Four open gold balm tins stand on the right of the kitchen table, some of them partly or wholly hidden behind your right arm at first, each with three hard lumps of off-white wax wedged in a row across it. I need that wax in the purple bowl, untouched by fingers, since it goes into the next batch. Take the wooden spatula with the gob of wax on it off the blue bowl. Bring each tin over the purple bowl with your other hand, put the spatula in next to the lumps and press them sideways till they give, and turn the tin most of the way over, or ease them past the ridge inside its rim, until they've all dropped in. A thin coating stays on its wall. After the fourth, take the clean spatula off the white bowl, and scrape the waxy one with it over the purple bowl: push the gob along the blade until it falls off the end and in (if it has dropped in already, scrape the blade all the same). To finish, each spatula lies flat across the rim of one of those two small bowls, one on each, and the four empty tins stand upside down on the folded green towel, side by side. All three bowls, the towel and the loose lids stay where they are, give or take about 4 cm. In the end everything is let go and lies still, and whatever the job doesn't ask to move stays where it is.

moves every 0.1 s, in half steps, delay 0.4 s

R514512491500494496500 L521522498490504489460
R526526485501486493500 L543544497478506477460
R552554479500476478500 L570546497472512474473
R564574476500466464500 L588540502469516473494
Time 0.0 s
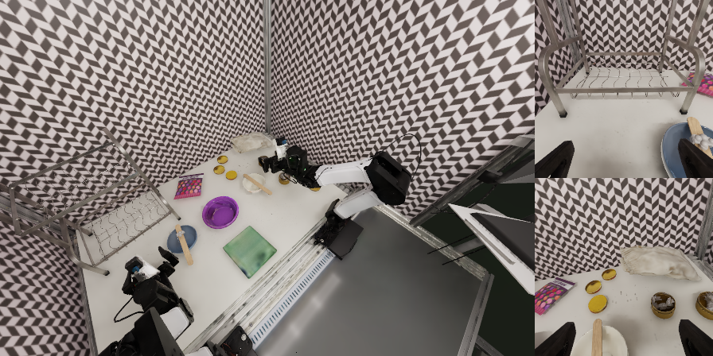C551 R499641398437522575578517561095 L394662293429517568569498573095

R566582477501460462500 L591540500470516475500
R560586473502456463500 L593544499468516476500
R559594476500458469500 L589548499469516477500
R558592478499460476500 L588546502469516482500
R548588485495472485500 L569536504476514487500
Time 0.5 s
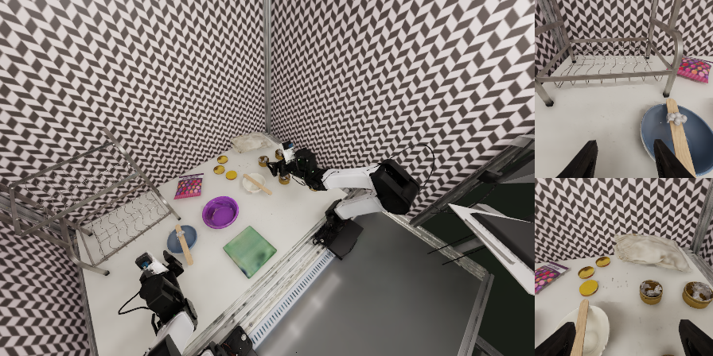C551 R509648398435528571575509566095 L404663295437529572575498567051

R539580490490482489500 L551524509485512492500
R513542489496486497500 L521512503491504495500
R499510494503488501500 L507500501
R492490497506490504500 L501494502
R492492497505494502500 L497490504
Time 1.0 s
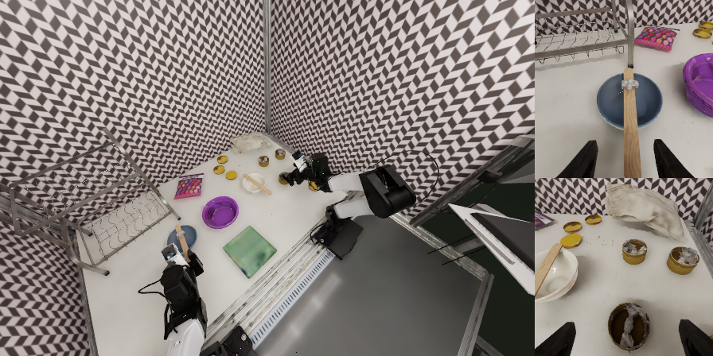C551 R526668398434544560567500574095 L422668297451545575584500555051

R495496498 L498488505
R496498497 L498486505
L496486506
R498500496 L496486506
R498502496 L497492504
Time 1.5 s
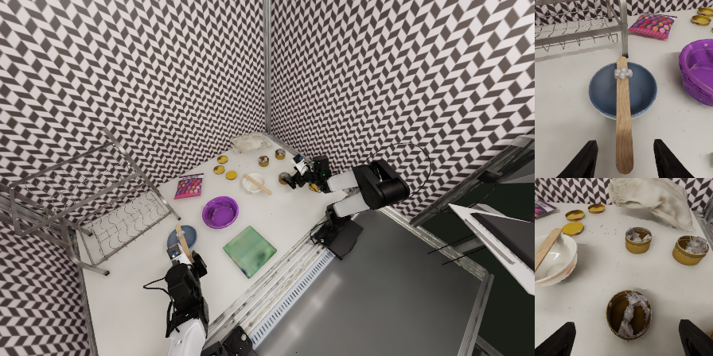C551 R527671397432545557564500577095 L424671297453549574585501553051

R498502496
hold
hold
hold
hold
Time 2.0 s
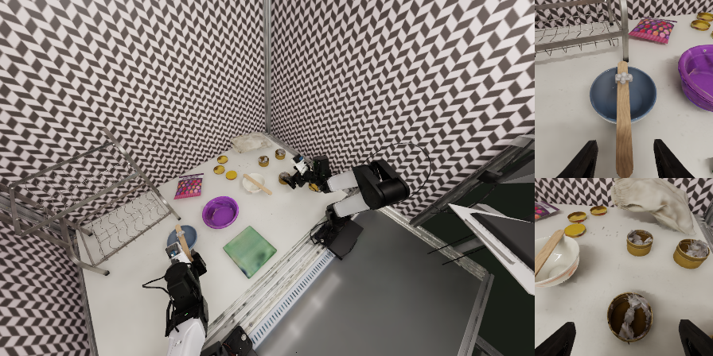C551 R527671397431544557563500577095 L424669298452548574584500554051

R494492516510500506500 L495494512508500503500
R488482530521502512500 L487486524515500508500
R482494536524502513500 L480498532518500509500
R476498538526500516500 L476512534518500509500
R474508537523502515500 L476524529515500508500
R473514535520502515500 L481532525512500507500
R475516530518502514500 L485534514510500506500
R479520530514504511500 L490534507509500505500
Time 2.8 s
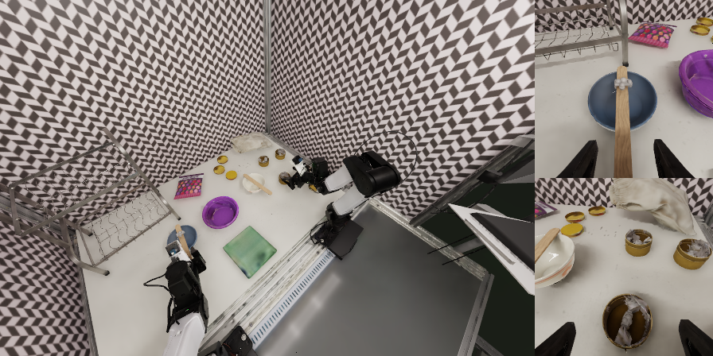C551 R526674399430542558563499577095 L423669300452545575584500554051

R484518528511504508500 L495530498504500503500
R487516524507504505500 L498530492500500500500
R491502522509504505500 L500516491
R493494517506504504500 L500512491
R496490515506504504500 L501510488
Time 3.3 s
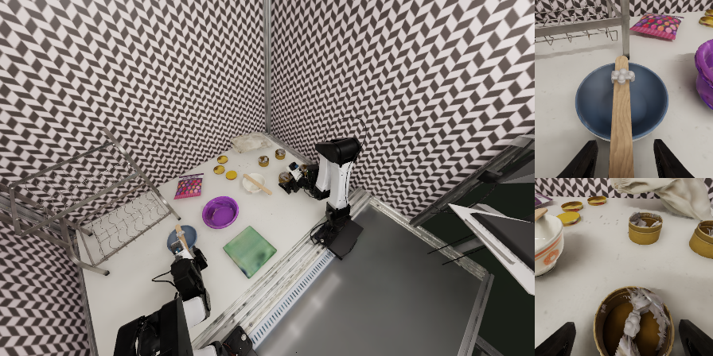C551 R522687401428540556562502578095 L420680304451544575584500555051

R498492514505504502500 L501510488
R498494514 L501512488
R499496512 L501514488
R498498510 L502512490
R500500504 L503506496
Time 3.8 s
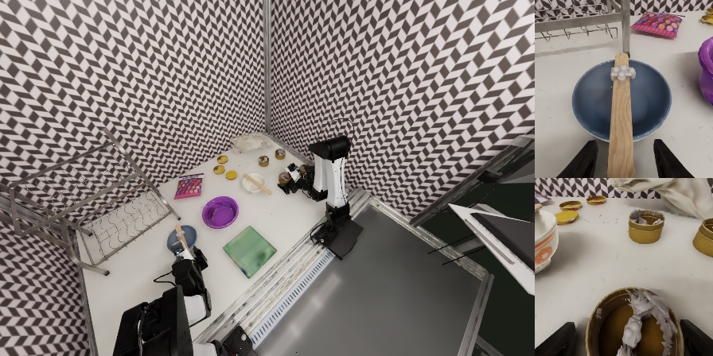C551 R521689402427538557562501579095 L420682305451543575584500555051

hold
hold
hold
hold
hold
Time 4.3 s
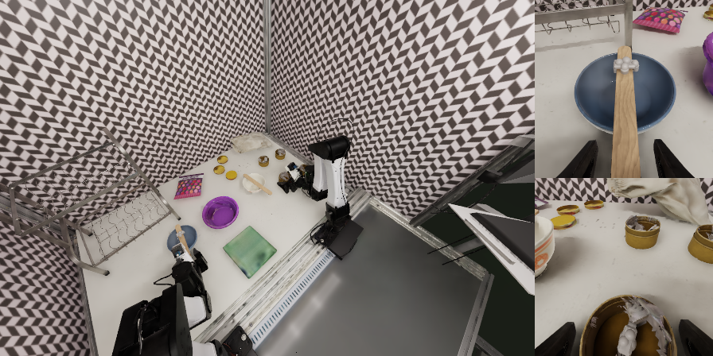C551 R521688404428536559563500578095 L420683303451544575583499555051

R500502500500500500460 L500502500498500501460
R500502500500500500460 L500502500498500501460
R500500500500500500460 L500502500498500501468
R500500500500500500460 L500500500500500500482
R500500500500500500460 L500502500500500500482
R500500500500500500460 L500502500500500500482
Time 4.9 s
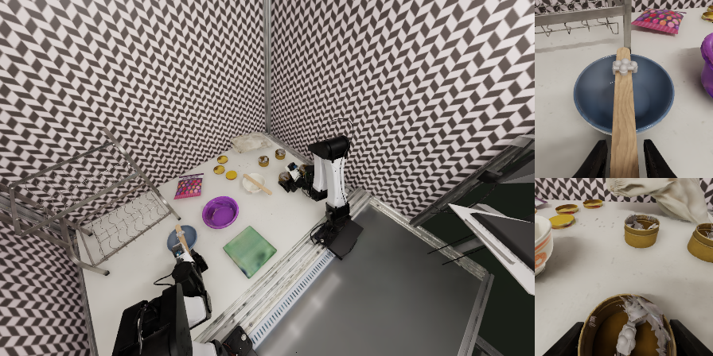C551 R521688404428537559563500577071 L420683303451544575584500555026

R505512482488496490490 L504488500499504503490
R510524466479490479490 L508476498500506504490
R513516454476484469490 L511456504503520514490
R516512441476476460490 L511440508507532523490
R518510431478472455490 L502442499506548539490
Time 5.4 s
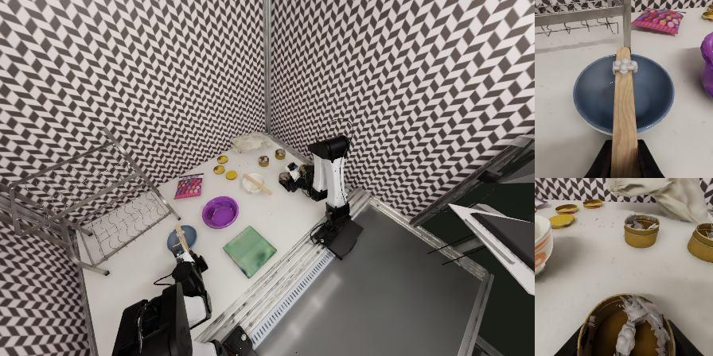C551 R521688404428537559563500577064 L420683304451544575584500555019

R519514424479470452490 L497448490503558552490
R520518417478466446490 L497458486502564559490
R526518412478466442490 L505458491505568560490
R532512406479464434490 L513464498505568560490
R538508399480464427490 L515470499504568558490
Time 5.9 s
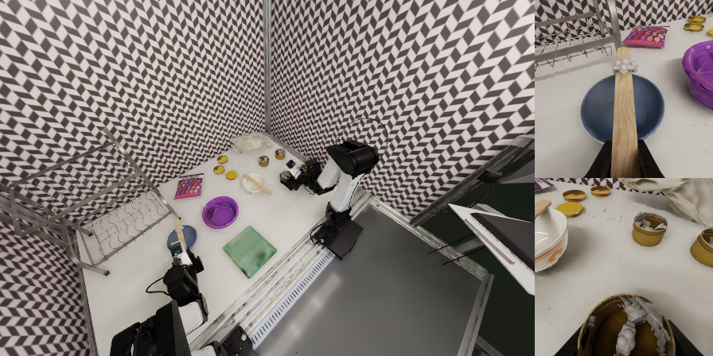C551 R522683400430549553557493582064 L418675303456537582589509544019

R539504388482460418490 L515466508504568558490
R542498381485456409490 L510462511506568557490
R539494379488454406490 L513470514502566555490
R537490384492456406490 L519482511499564549490
R529492386494454405490 L524488513498564546490
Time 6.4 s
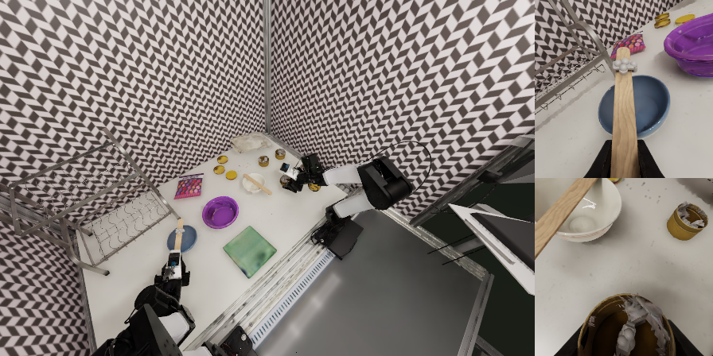C551 R522678389438568539537482591064 L414673298473529592592534517019

R525494392494454405490 L524490513497562544490
R515498399497454406490 L524482517497560544490
R509498404497454408490 L525476519498558541490
R488512415498454414490 L519468522499546534490
R470526425501456420490 L513462523502536526490
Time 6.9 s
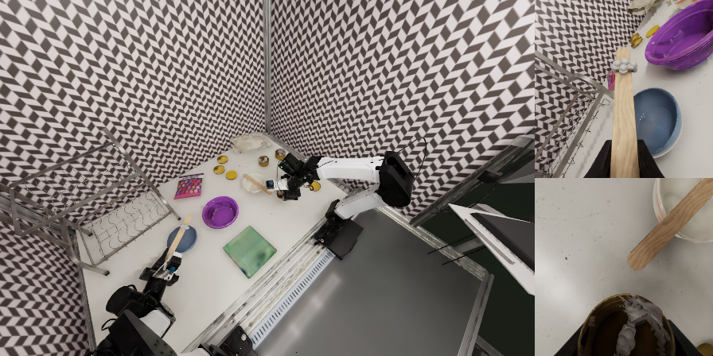C551 R517673365471594519486476596064 L411665302500520598571569486019

R476544450501472446490 L519478511501522511490
R490554469501488470490 L522488505500516500490
R522540491502498481490 L524498499499510494490
R531532500501502484490 L521496498498508492490
R536522505501502484490 L518492500500508491490
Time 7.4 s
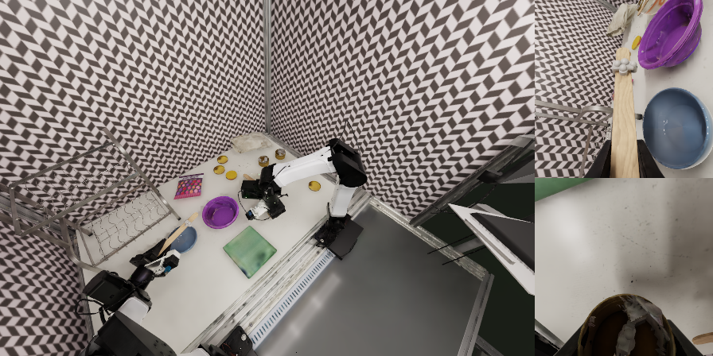C551 R503678346512598515446494584064 L409658307518523596542586471019

R535512503501500484490 L518492500500508491490
R531504505500500487519 L513490500502506495490
R530500503500500487519 L509490500
R533500504500500487518 L503490501
R533500504500500487500 L501490502
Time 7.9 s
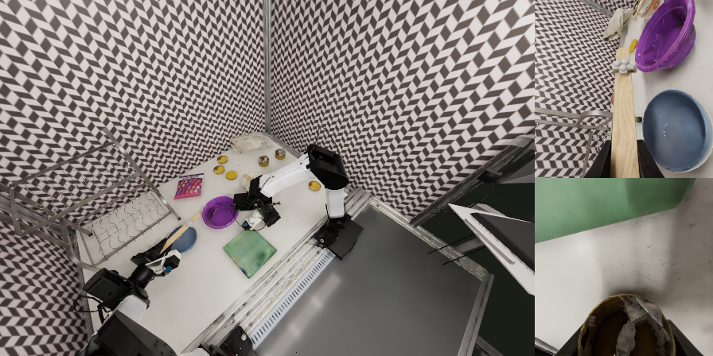C551 R502685343518597516443497582064 L410658307521524595540586469019

R532500502500500487500 L498492501
R527498500499500489500 L498496501
R511478495490498503500
R499460489481496516500
R479454484469494537500
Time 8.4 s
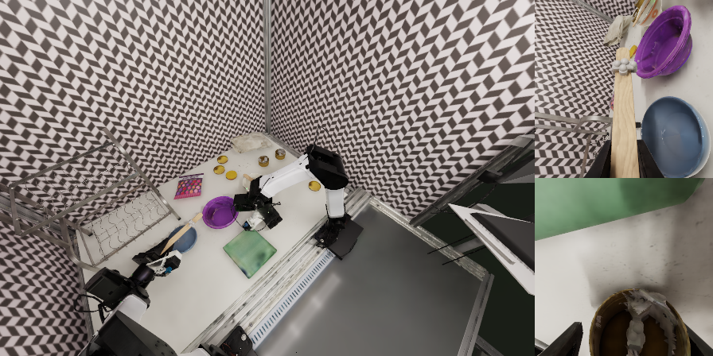C551 R503686343520597516443498582082 L412657307524523594541586469019

R463458478460492555500
R449466474449490574500
R436470469441488589500
R431470472439486599500
R424466472439484608500
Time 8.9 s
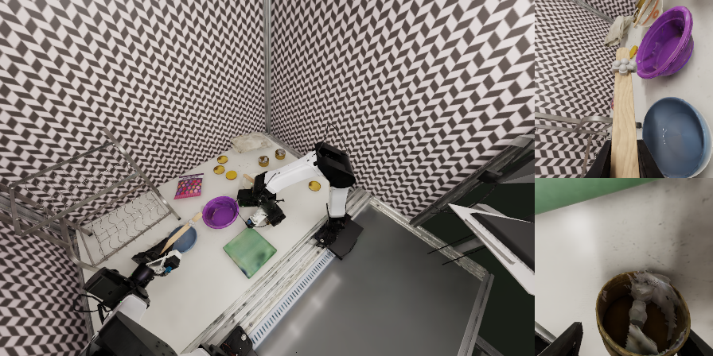C551 R505682343515598510442501582082 L412657307524523594541586469019

R425462474442482610500
R426454480444482614500
R431448487450482616500
R437442495453482618500
R447444497460484610500
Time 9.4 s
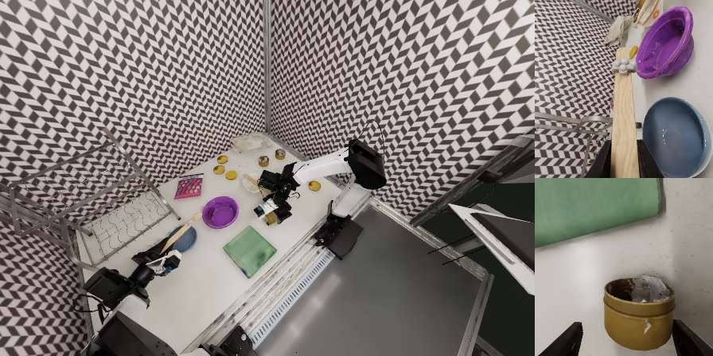C551 R505682342473594478444503583082 L412657307524523594541586469019

R456448501465484602500
R467452501473486586500
R473454504477490576500
R482464500482492555500
R490474498487494537500
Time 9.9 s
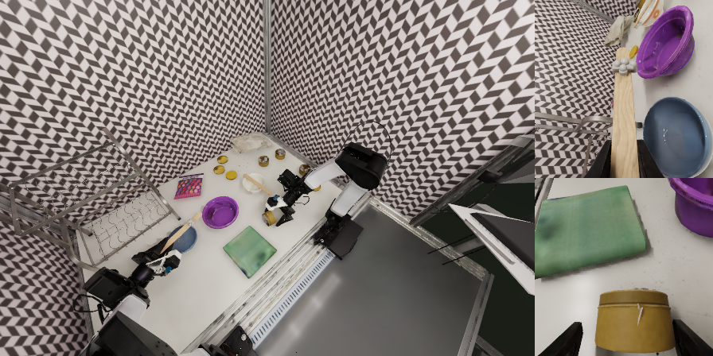C551 R503685341433558454445504584082 L412657307524522594541586469019

R487468502497494530500
R488466503502494526500
R490468503502494521500
R492472502502494519500
R494474501501494515500
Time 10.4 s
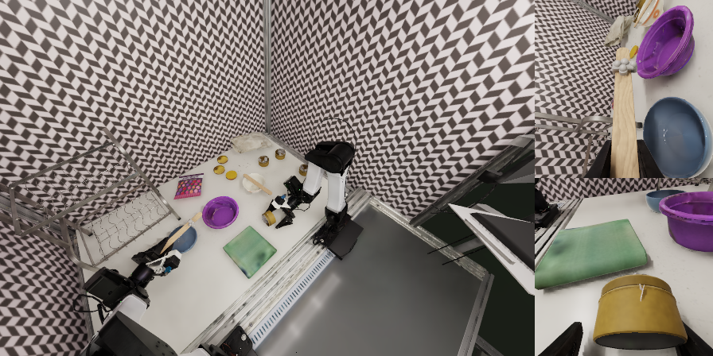C551 R503687340422532446445506583082 L412657307524522594541586469019

R496476500501494515500
R496480500500494513500
R496486500500496509500
R496492500
R496496502
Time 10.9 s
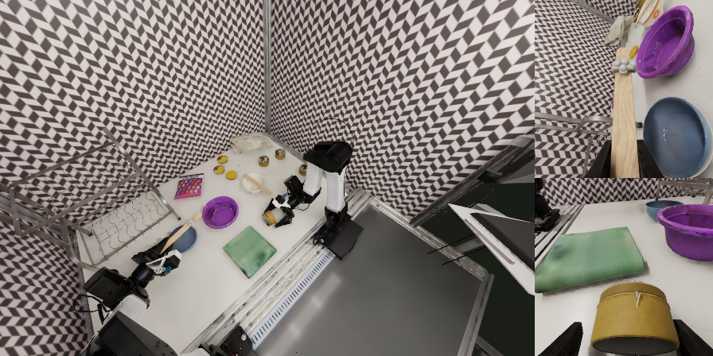C551 R502686340421528446445503583082 L412657307524522594541586469019

hold
hold
hold
hold
hold
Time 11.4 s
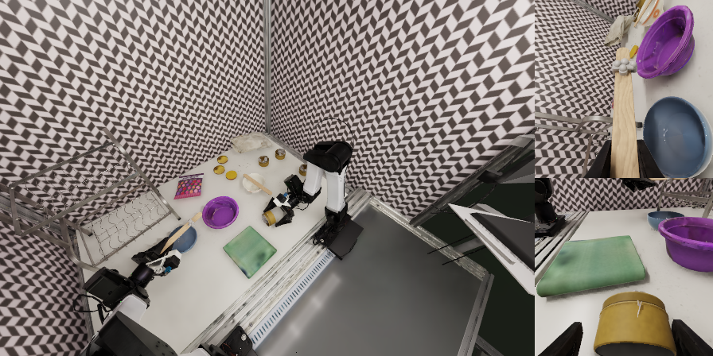C551 R502683340421524444443501582082 L412657307524523594541586469019

hold
hold
R500502500502500499460
R500502500502500499460
R500502500502500499460
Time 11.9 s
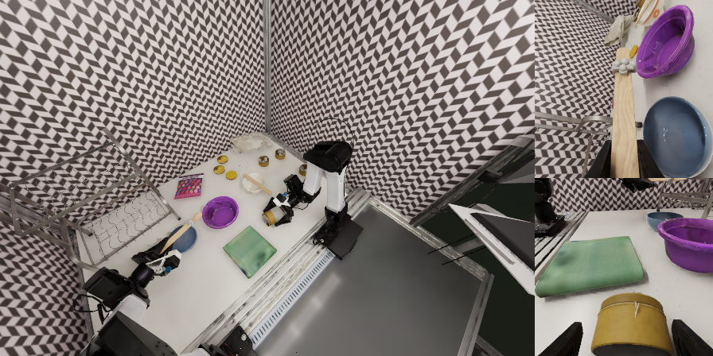C551 R501683340421523444442500582082 L411657307524523594541586469019

R501502502503500501460
R499500503503502501460
R499500503503502501460
R496474500514500511490
R494448501526498521490
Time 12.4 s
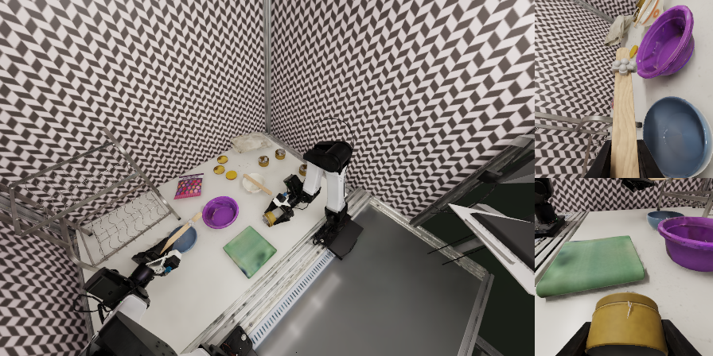C551 R501683340421524444442501582062 L412657307524523594541586469019

R465418506543488534490
R440406509553478541490
R404422518551472535490
R382438526545472529490
R372464529538472519490 L503498514497498499490
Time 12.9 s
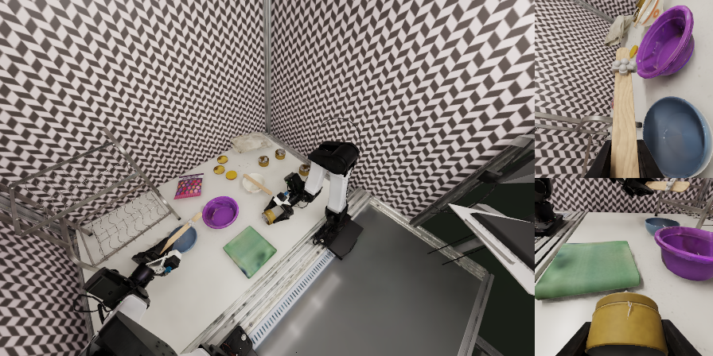C551 R500678341419522446442490581062 L412657307524523594541586469019

R369486528534474515490 L504496527496494500490
R367498529530478512490 L518492547496494502490
R365506528530478512490 L528488558
R384506523523484511490 L532488551501498502490
R403504520519488511490 L528488540501500502490
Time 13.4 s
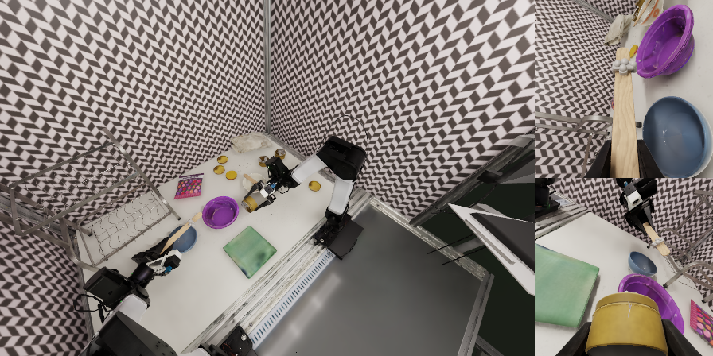C551 R481661346424520438438452562062 L412657307523523594541586469019

R451510508509494505490 L510488522
R478512504 L502490513
R495514498 L496490506
R495512498 L495490504
R495510498 L497490504
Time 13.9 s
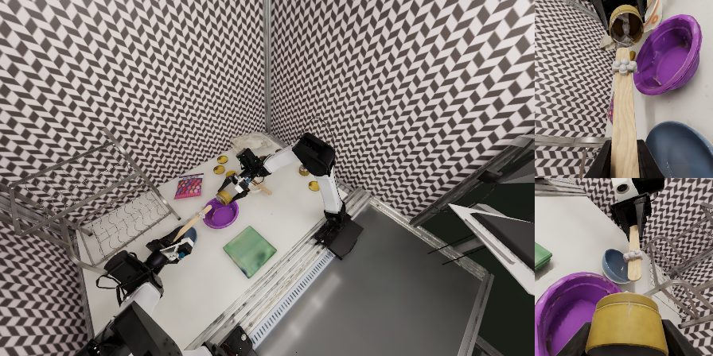C551 R454658352430524433438434542062 L419657316525526593541585466019

R496510500 L498488505
R496508500 L497490504
R496504500 L499490503
R496500500 L499492503
L499492503
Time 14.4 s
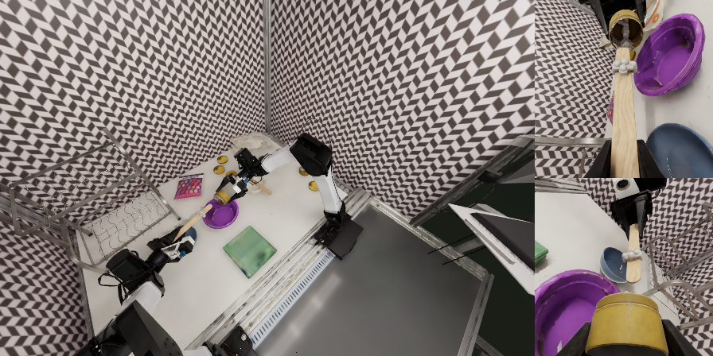C551 R451658353431524432437433540062 L419657317524526593541585466019

L499492503
L498494501
L498496501
hold
hold
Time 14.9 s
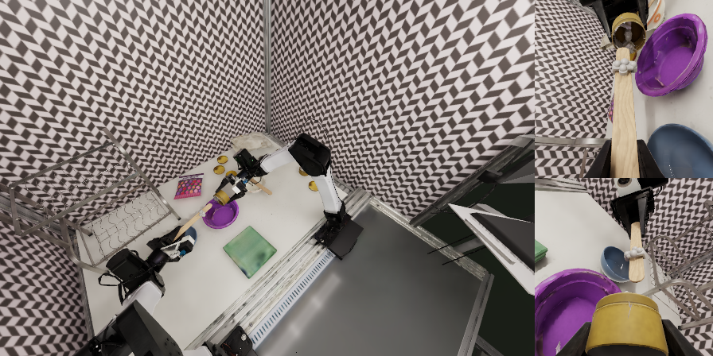C551 R451659353431525432437433540062 L419657317524526594541585466019

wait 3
L500494513507498501490
L502490526514496502490
L517502539516496497490
L528526544511498490490
L534548533501498484490
L529550524497498484490
